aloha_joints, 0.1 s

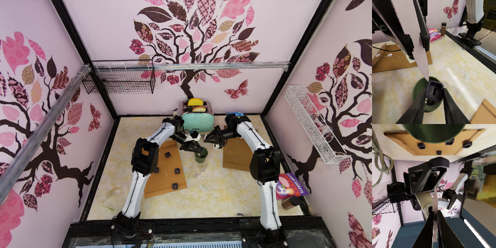R joints 15 137 125 -80 -79 88, 405 -27 213, -25 95 -20, -97 -26 -1, 9. L joints -18 139 118 -70 65 88, 397 14 133, -27 -86 -43, -95 30 1, 31. Camera -85 39 907, 65 5 -76, 8 -100 0
[-0.308, 2.419, 2.067, -1.216, 1.142, 1.543, 0.34, 0.257, 2.396, 2.190, -1.396, -1.374, 1.534, 0.10]

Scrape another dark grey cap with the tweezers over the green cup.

[-0.314, 2.425, 2.074, -1.214, 1.164, 1.550, 0.21, 0.266, 2.401, 2.180, -1.395, -1.348, 1.534, 0.00]
